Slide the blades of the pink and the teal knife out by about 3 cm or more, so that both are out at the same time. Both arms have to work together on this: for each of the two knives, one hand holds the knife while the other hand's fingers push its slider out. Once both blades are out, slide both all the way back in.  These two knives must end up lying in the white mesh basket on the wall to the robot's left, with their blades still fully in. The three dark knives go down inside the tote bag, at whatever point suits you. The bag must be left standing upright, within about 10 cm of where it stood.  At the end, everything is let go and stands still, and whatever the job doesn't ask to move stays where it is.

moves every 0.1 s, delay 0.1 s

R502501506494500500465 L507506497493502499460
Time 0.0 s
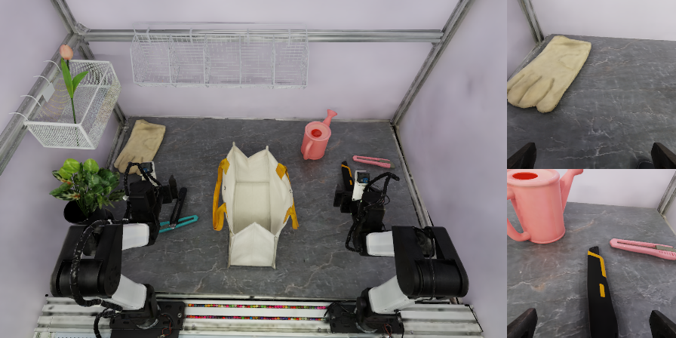C556 R586708374508537593600494494092 L424705382488539591599505511092

R503503512488500500465 L513513494485504499460
R505502517483500500481 L517514492479506499476
R506500517481500500500 L519509492478506499500
R505505511477500500500 L517508489476506499500
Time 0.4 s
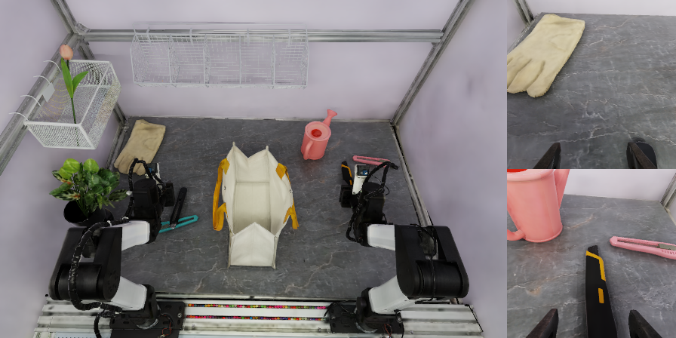C556 R587708378508545589600494494057 L427710380491552585600506507052

R504510505474499501500 L516512484474506499500
R503512501471499501500 L514512481472506499500
R504515498469499501500 L514510478472506499500
R503519494467498501500 L513506477472506499500
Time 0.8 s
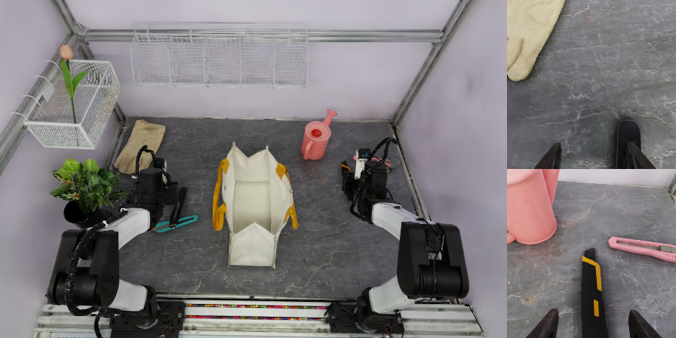C556 R589705384508561579600494494057 L432712378495570571600507500051

R502520490466498502500 L512506475471506499500
R502519487465498502500 L511507473469506500500
R501515486466498502500 L510509470468506500500
R500514484466497502500 L510508468468507500500
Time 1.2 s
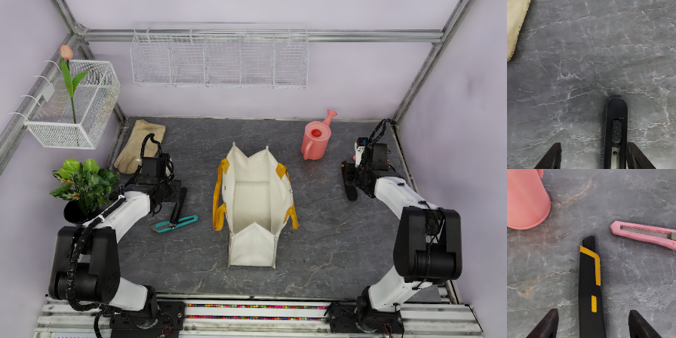C556 R590707387506580560600495496057 L435712374497585552600506494051

R500513482466497503500 L509506466468507500500
R500512480467497503500 L508503467470506499500
R500511479470498503500 L507501469473506499500
R500509477473498503500 L506500471476505499500
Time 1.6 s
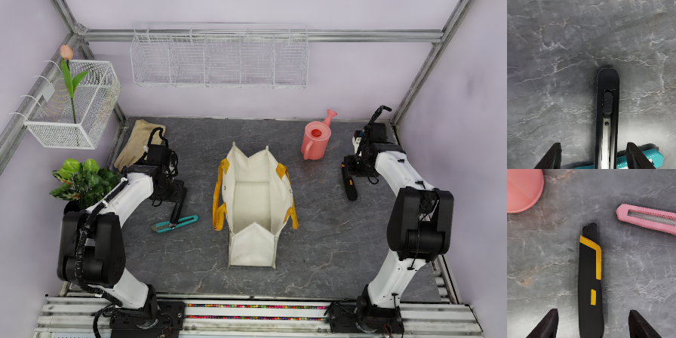C556 R591708389503592538600497499057 L437712368499596528599505488051

R499508478479498502500 L505500477482504500500
R499506480485498502500 L505499479484504499500
R499504483490499502500 L504498481485504499500
R499503488493499501500 L504496482484504499500
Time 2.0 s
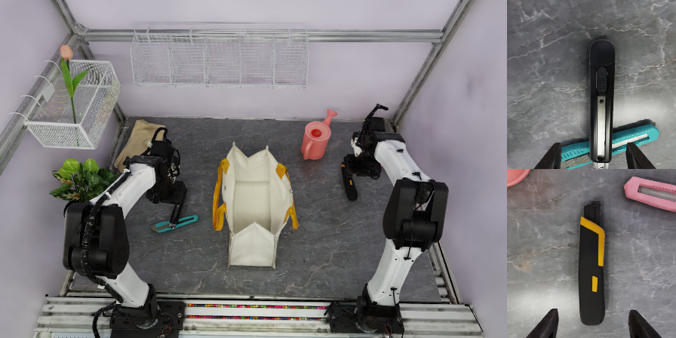C556 R591709386502597523600498500057 L438713363499599513599503485051

R500501492495499501500 L504496483484504499500
R500501494496499501500 L504497484487504499500
R500501495497499501500 L503498486490503499500
R500502497 L503498488493503499500
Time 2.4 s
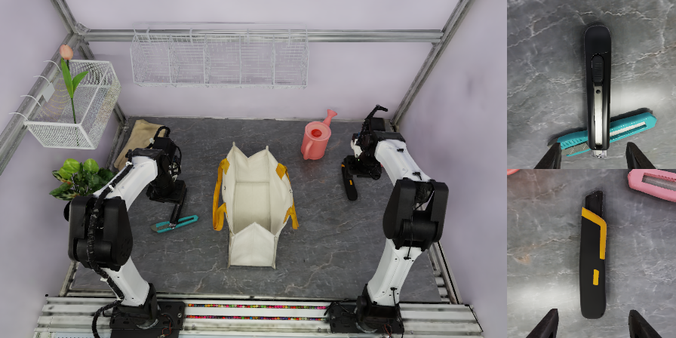C556 R591709384501598520600499501057 L438712361499600503599501483051

R500502498 L502497492495502499500
L503497494496502499500
L502497495497502499500
L502498496497502500500
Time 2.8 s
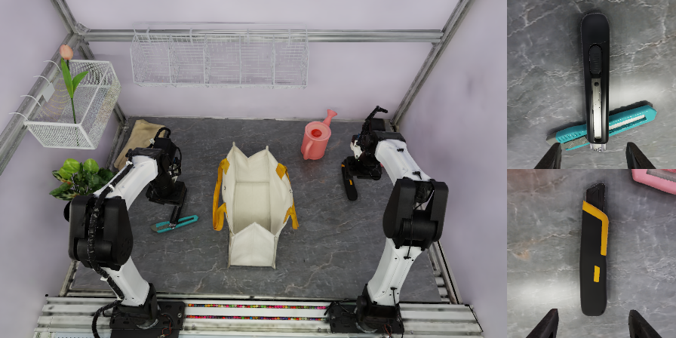C556 R590710383500598518600500501057 L438712360499600500598501482051

L501499496
L501500498
hold
hold
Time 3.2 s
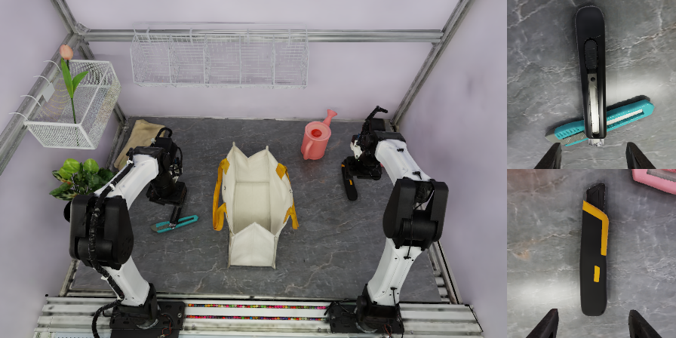C556 R590710383500598518600500501057 L439711359499600498598500480051

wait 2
R500504501 L500505501501499500500
R500509501 L500511500501498500500
R500521502499501500500 L500523500501497500500
R499531503 L500533498500496500500
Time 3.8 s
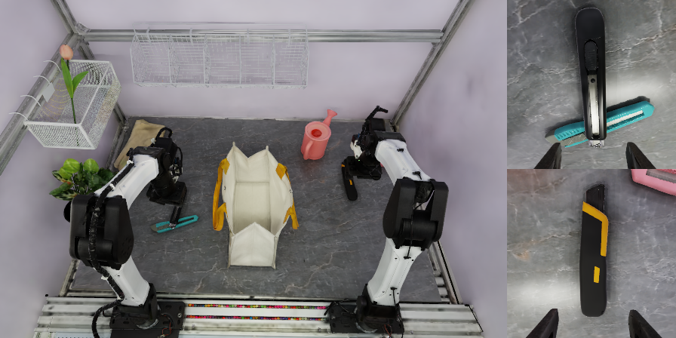C556 R591710384500598519600500501057 L439712359499600498598500480051

R499530501 L500529498500496500500
R499529500 L501526501501495500500
R499523501501502500500 L501522503502495500500
R499521501 L501522502502495500500
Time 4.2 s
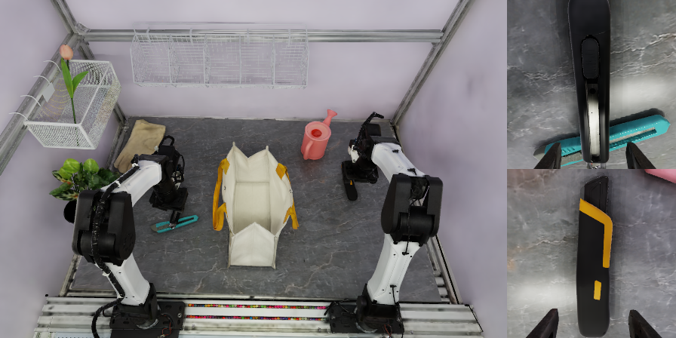C556 R591717384500599517600500501057 L439720358499600497598500482051

R499517500 L500517500501496500500
R499516500 L500515500501497500500
R499515500 L500513500501497500500
R499517498 L500515498
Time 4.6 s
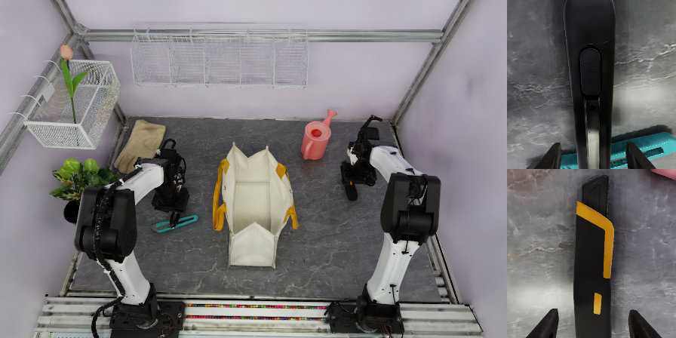C556 R591721385500598519600500501057 L439724359499600498599500483051

R499517497 L499515497
R498515496 L500513497
R498515497 L500513498
R498515497 L499513497
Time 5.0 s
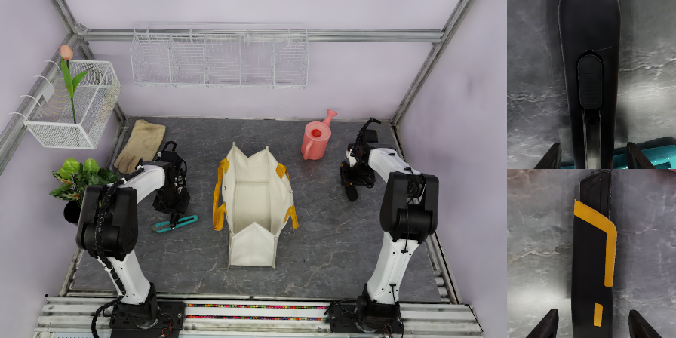C556 R591724385500598519600500501057 L439727359499600498599500483051

R498513497 L499511497
R498511495 L499509497
R498508496 L499507497
R498508495 L499507496
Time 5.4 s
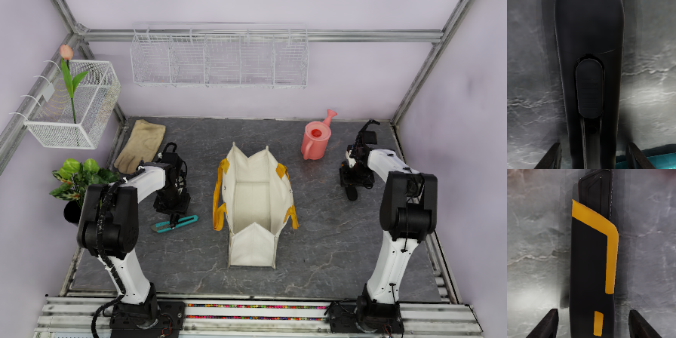C556 R591725385500598519600499501057 L439729359500600498599500484051

R498507495 L499507496
R498508495 L499507496
R498506496 L499507496
R499504498499501500460 L499507496500497500460
